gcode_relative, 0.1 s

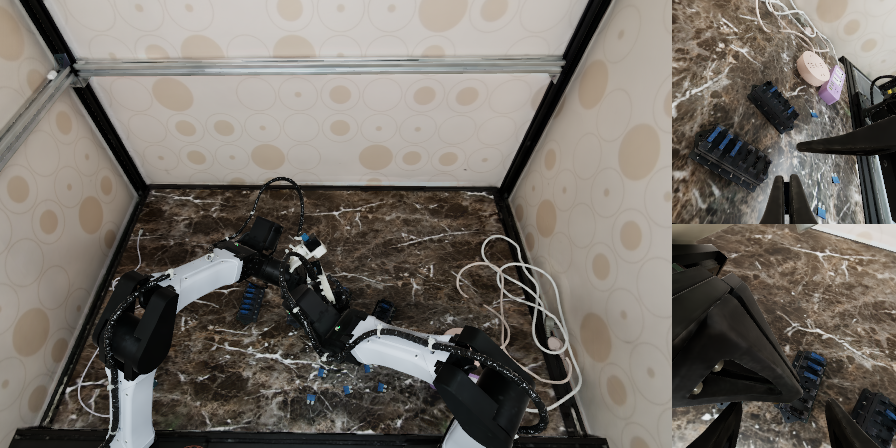R 318 -49 120, 75 7 -65, 19 -97 12, 62. L 341 -43 117, -17 -86 -48, -83 -14 54, 4. Camera -100 -74 929, 62 -1 -79, -2 -100 -1

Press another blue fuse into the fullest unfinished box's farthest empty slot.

T1 G91 G1 X0.0 Y0.0 Z0.0 A0.0 B0.0 C0.0 S75.6
T2 G91 G1 X0.3 Y0.7 Z0.0 A0.0 B0.0 C0.0 S0.0
